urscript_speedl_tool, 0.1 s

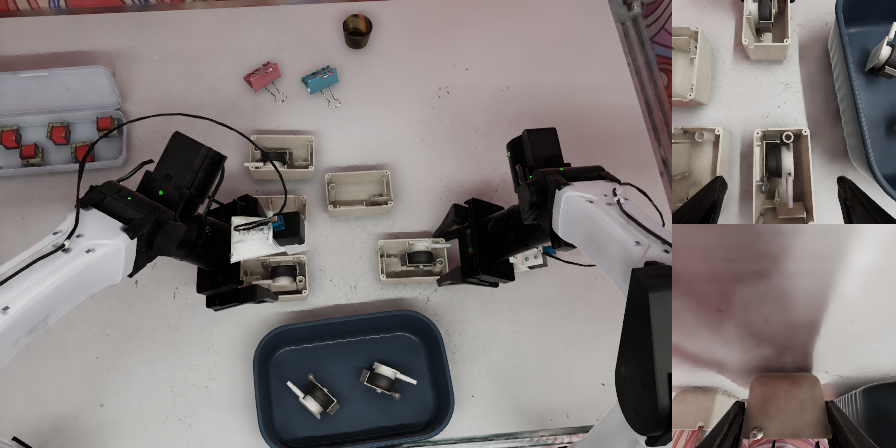R 165 841 292, -56 83 -2, 3 0 -100, 56. L -68 791 264, 61 79 1, 4 -1 -100, 78. Camera 878, 2 93 38, 100 -2 0

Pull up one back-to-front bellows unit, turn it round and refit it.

speedl(in_tool([0.000, 0.000, 0.000, 0.00, 0.00, 0.00]), a=5) # right
rq_move(131) # right
speedl(in_tool([0.000, 0.000, 0.000, 0.00, 0.00, 0.00]), a=5) # left
rq_move(42) # left
